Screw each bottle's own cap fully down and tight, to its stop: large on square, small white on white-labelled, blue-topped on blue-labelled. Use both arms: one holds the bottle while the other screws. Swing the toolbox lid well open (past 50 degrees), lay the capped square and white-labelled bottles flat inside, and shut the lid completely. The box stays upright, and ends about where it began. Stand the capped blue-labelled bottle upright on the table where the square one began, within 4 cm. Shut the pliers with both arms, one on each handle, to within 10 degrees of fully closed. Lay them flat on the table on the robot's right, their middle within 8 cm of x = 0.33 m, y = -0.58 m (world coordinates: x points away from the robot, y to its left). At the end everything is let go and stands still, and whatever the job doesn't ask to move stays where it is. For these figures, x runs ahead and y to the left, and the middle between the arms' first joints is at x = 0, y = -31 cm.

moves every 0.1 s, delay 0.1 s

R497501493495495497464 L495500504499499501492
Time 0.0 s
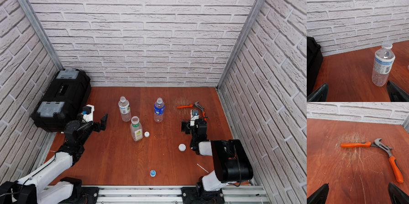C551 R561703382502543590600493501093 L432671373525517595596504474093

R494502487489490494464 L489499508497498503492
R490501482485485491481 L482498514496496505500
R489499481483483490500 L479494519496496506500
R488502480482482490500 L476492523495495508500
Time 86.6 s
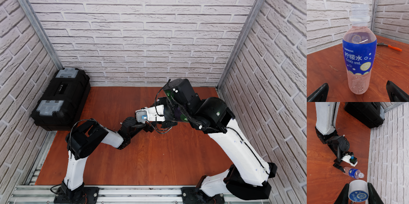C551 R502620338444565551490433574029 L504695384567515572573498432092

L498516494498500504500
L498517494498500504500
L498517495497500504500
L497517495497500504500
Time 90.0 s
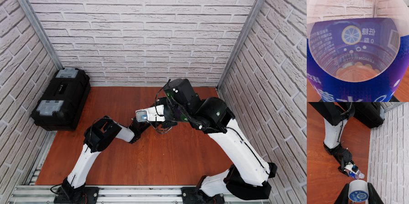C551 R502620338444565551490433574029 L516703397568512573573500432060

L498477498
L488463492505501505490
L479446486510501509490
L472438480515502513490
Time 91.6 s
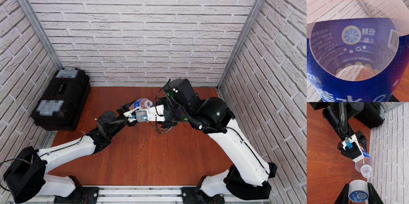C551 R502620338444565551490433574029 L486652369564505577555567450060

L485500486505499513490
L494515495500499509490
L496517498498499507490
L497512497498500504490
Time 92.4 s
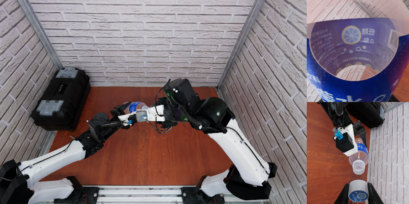C551 R502620338444565551490433574029 L481651364562510578545576454060

L499494498
L499495498
L500497499
hold
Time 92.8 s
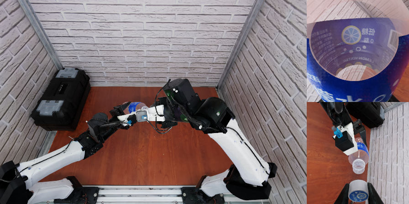C551 R502620338444565551490433574029 L480650364562509578546577455060

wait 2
R496505505504494495490
R491509509509489491490
R487514513513485487490
R483518516515483486490
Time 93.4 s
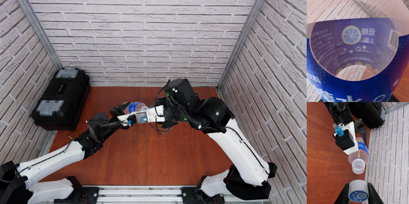C551 R501622339444565551483431570029 L480650364562509578546577455060

R484515516516481485490
R485512515517481485490
R486509513518480486490
R488509511518480486490
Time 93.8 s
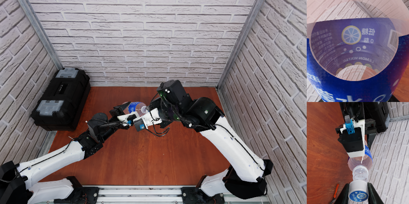C551 R498627343445566551459425553029 L480650364562508578546577455060

R489509510517480485490
R490508509517480485490
R491509509512486489490 L501497500
R490510511508491493490 L501498500
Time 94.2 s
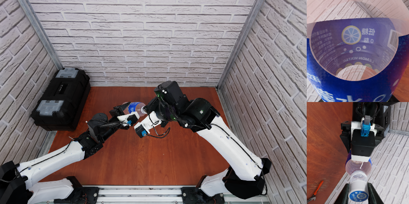C551 R496628344444566551443425534029 L480650364562509578546577455060

R492508509504495496490 L501498500
R493508507502497497490 L501498500
R493508507488512510490 L502498499
R493507507476527522490 L502498499
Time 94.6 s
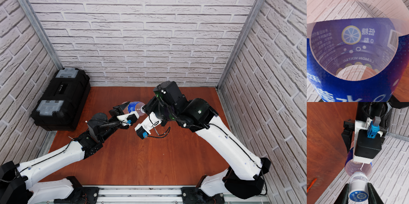C551 R496628345444565551440425529029 L479650364561509579547576455060

R493508507465539532490 L502498499
R493508507459545537490 L502498499
R493508507456548539490 L502498499
R493508507454550540490 L502498499
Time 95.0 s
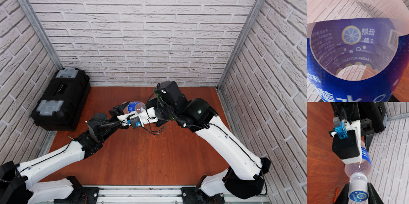C551 R495628345444564552483429569029 L479650364561509579546576455060

R493508507453550541490 L502498499
R493507507453551542490 L502496499
R493506507453551542490 L502496499
R493506506453551543490 L502495499
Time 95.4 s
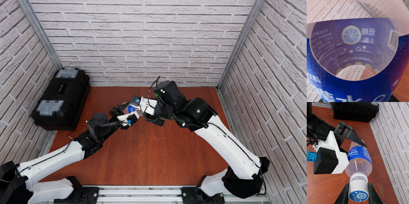C551 R495629346444564553536462585029 L479651364561510579546576455060

R493506506453551543490 L502495499
R494505506454551543490 L501495500
R494505506454551543490 L500496500
R494505506454551543490 L500496501
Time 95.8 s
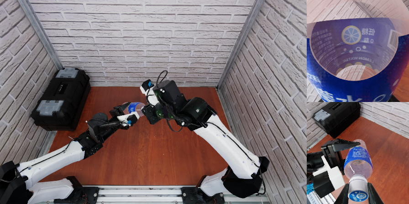C551 R494628347445564553578518559029 L480651364562509578546576454060

R494506506454551543490 L500497501
R494506506454550543490 L500497500
R494506505454550543490 L500497500
R494507505454550543490 L500498500
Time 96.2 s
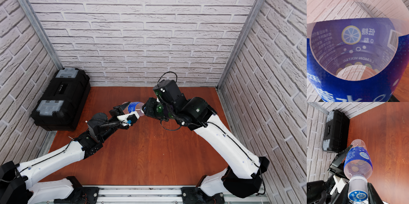C551 R494628348446565553577564501029 L480650364562509578546576455060

R493507505454550543490
R493507505453551543490
R500500500500500500490 L499495501
R500500500500500500490 L498492502504498500490
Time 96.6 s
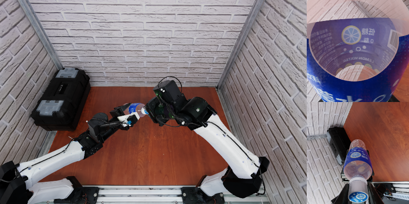C551 R496629347447567552545574450029 L481652363564511576545575451060

R499500501503496497490 L497492503504497500490
R499502500 L498496502502498500490
R499504500 L498498502
R499504500 L498498502
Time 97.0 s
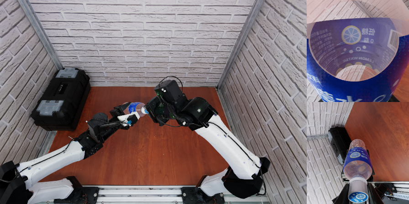C551 R496628347446566553547575454028 L480650364563509577546576454060

R499504500 L498499502
R499505500 L498500501
R499505500 L498500501
R499505500
R499505500
R499505500497502500518
R500505500495504502518
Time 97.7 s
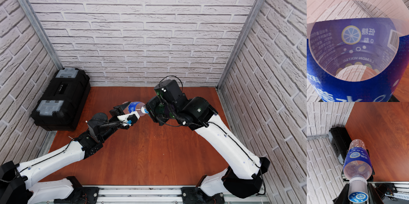C551 R496628348446566553547575454032 L480649364562508578546577455060

R505499495496504502514
R511488490498503502500 L499507500
R524481485502499498491 L498512502497499499490
R535476482505495493491 L496518504496497498490
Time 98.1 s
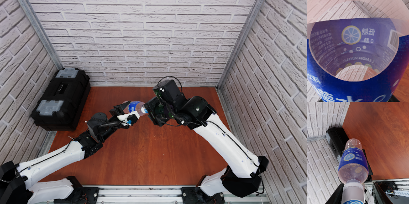C551 R496628346447568551546573449042 L481648363563506577546577456060

R538478482506494491494 L494523505495496497490
R543496490502496489500 L491533508493494496490
R541511499499497489500 L489540510491493496490
R539520508497499489500 L489546510490493496490
